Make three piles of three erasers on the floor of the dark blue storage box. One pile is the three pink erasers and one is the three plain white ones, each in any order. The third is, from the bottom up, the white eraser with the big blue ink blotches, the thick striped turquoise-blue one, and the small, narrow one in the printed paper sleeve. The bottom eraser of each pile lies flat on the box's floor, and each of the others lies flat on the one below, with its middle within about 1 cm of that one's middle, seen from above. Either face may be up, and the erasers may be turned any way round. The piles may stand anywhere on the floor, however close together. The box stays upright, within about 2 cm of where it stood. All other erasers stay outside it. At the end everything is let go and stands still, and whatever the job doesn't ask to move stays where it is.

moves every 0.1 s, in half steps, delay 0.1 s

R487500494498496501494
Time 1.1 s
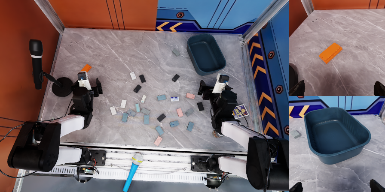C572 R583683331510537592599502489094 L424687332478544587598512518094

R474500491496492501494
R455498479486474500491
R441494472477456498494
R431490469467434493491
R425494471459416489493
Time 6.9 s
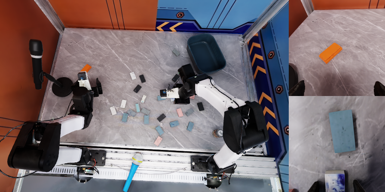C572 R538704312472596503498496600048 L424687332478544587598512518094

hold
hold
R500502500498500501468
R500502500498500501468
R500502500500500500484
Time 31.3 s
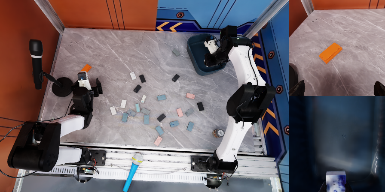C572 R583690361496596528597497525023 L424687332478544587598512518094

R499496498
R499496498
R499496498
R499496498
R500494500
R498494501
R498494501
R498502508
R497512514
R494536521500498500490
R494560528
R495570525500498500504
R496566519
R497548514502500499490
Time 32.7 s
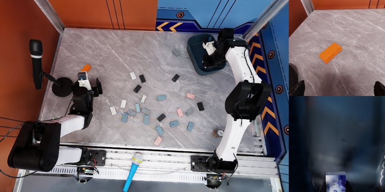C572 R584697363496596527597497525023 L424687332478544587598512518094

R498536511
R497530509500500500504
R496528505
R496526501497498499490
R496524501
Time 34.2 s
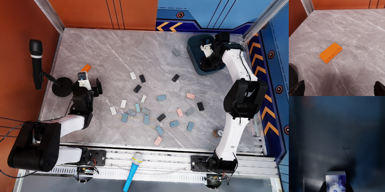C572 R583703364496596528597497526023 L424687332478544587598512518094

R500496500500500500490
hold
R500498500500500500520
R500496500500500500520
R500496500500500500514
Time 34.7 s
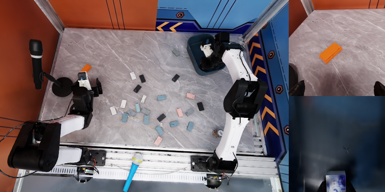C572 R583703364496596527597497526035 L424687332478544587598512518094

hold
hold
R501496502
R501484502
R501472502
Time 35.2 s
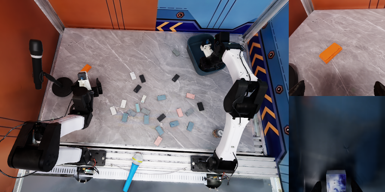C572 R583703364496596527597497526042 L424687332478544587598512518094

R507436488
R510406472
R492374448
R471336435
R433336422510500501500
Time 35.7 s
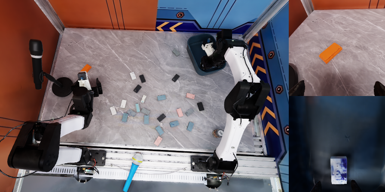C572 R583695360496597524597498526042 L424687332478544587598512518094

R399364406510500501500
R371420393
R366460397501504502500
R373484407504510502500
R379486415508514502500
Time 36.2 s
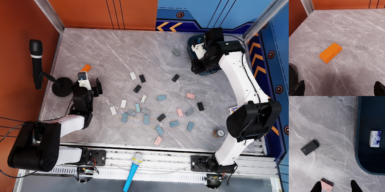C572 R559675342494597525595498530042 L424687332478544587598512518094

R381480423514516503500
R377476428517516503500
R379482429518516505495
R379490429516516506495
R379498429515518504500
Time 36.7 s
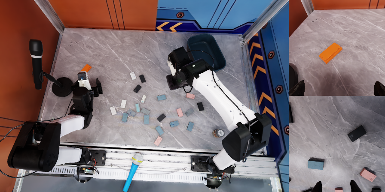C572 R533676325494596526596497529040 L424687332478544587598512518094

R380500431515518504500
R379508434516520506500
R383522436513520506500
R392544447509520503500
R399560457508518502500
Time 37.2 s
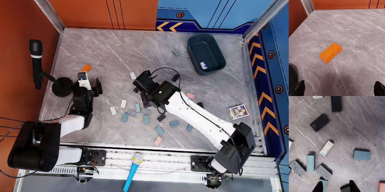C572 R503679305493595532596498527038 L424687332478544587598512518094

R427554481509516503500
R451542499511514505500
R476522514511512505500
R490514521511510505500
R496510519508508502500
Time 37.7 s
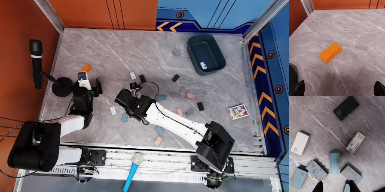C572 R490689298495594532597498523038 L424687332478544587598512518094

R502506518507506500500
R506506516506504498500
R506504513506504498500
R506502513506504498500
R506502513506504498500
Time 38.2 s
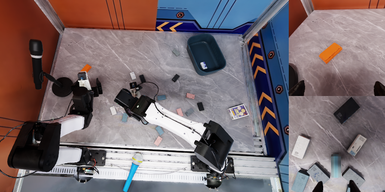C572 R489690299494594534598498521038 L424687332478544587598512518094

R505504511
R504504507
R504506502
R504506499
R505506497
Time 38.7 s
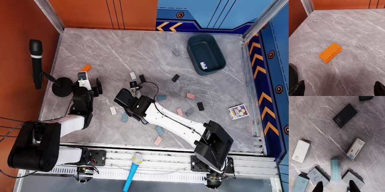C572 R489690300495593537598498520038 L424687332478544587598512518094

R505506497
R503504498
hold
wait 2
R494510509500500500495
R489520517500502500495
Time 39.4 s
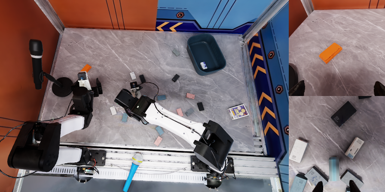C572 R490690300495593536598497520037 L424687332478544587598512518094

R487536521
R486542522
R483528518503500505500
R486518512504500507500
R491508508
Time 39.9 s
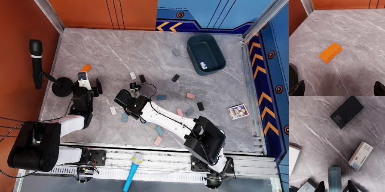C572 R489699302497593535598496519033 L424687332478544587598512518094

R494502506
R496498505
R498498504
hold
hold
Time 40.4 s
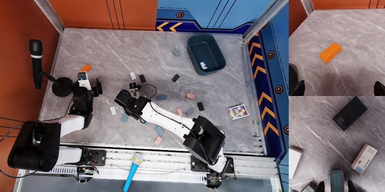C572 R488699303496593536598497519033 L424687332478544587598512518094

hold
R501506502
R501512502
R501518502
R498522501
R498522501
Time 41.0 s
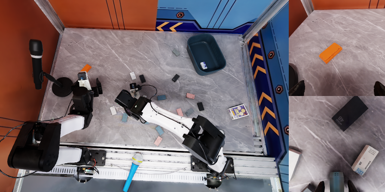C572 R488701303495593537598497519033 L424687332478544587598512518094

R498520501
R498512501
R498506501
hold
hold
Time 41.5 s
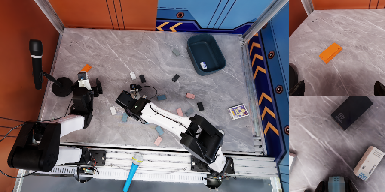C572 R488704303495593537598497519033 L424687332478544587598512518094

hold
hold
R500502500499500498479
R500502500499500498479
R500502500499500498489
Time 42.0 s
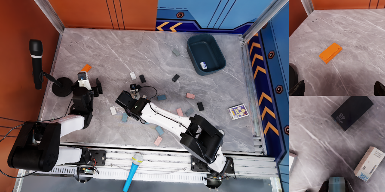C572 R488704303495593537598497519021 L424687332478544587598512518094

R500500500500500500493
R500500500500500500493
R500500500500500500494
R500496500500500500504
R500494500
R499478498
R500460500500500500490
R508420504500500500504
R513384513
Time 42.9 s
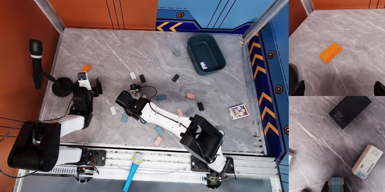C572 R489703303497593536598496519019 L424687332478544587598512518094

R546352529
R577328543503496505500
R611334558504494507500
R627352564503492508500
R637390565501488504490
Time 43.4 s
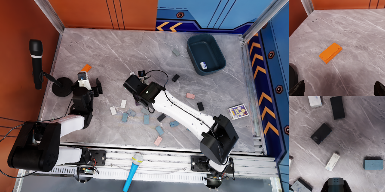C572 R502682313499593536599495516019 L424687332478544587598512518094

R637418565499484503490
R633436566499482503504
R630442569503480505500
R627446572507480507500
R624448578510478508490
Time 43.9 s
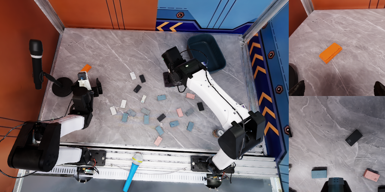C572 R534675330501595532599494514019 L424687332478544587598512518094

R621456581511478509490
R618470587510478508504
R616500588506478506500
R613526586502476503500
R604542580501478504490
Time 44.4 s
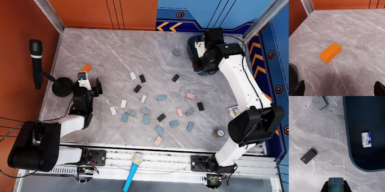C572 R565673348499594535599495516019 L424687332478544587598512518094

R594544579504480507490
R559538564507482507504
R529532548509482506500
R501516533511484505500
R482500531513486506490
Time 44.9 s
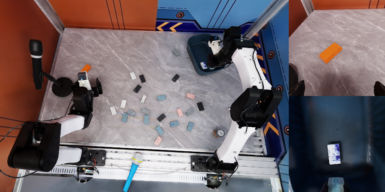C572 R585687358498595530598496520019 L424687332478544587598512518094

R480486528513490506490
R480484521512492507504
R481486515509492506500
R480486513507494507500
R480486513507494507490
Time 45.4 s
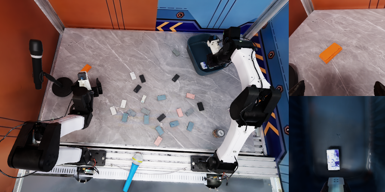C572 R585688360497594533597495522019 L424687332478544587598512518094

R482486512507494507490
R484486513506494506504
R487488509505496504500
R491490508
R495496503503498501490
